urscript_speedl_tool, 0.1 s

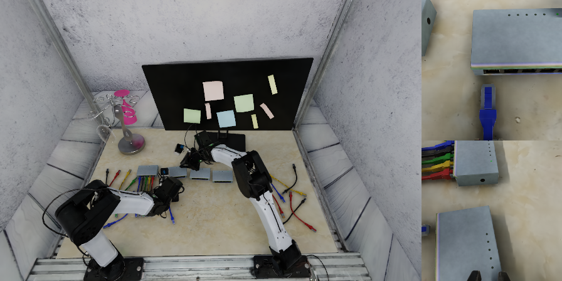R -144 822 580, -78 62 5, 7 1 100, 11. L -201 853 463, -8 69 72, 99 0 10, 6. Camera 877, 0 74 67, 100 1 0

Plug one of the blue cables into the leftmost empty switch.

speedl(in_tool([0.000, 0.000, 0.000, 0.00, 0.00, 0.00]), a=5) # right
rq_move(222) # right
speedl(in_tool([0.002, 0.010, 0.001, -0.06, -0.05, 0.00]), a=5) # left
rq_move(255) # left
